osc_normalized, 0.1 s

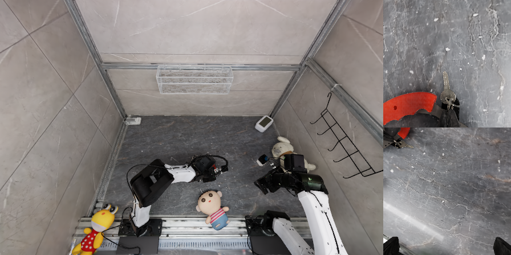R 181 -281 177, 40 23 -89, 51 -86 0, 93. L 269 -66 36, 29 -54 -79, -96 -14 -26, 2. Camera -96 75 905, 63 -1 -78, 0 -100 1

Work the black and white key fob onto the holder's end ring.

[0.000, 0.000, 0.000, 0.000, 0.000, 0.000, -1.00, -0.031, -0.008, 0.016, -0.012, 0.051, -0.075, 0.99]
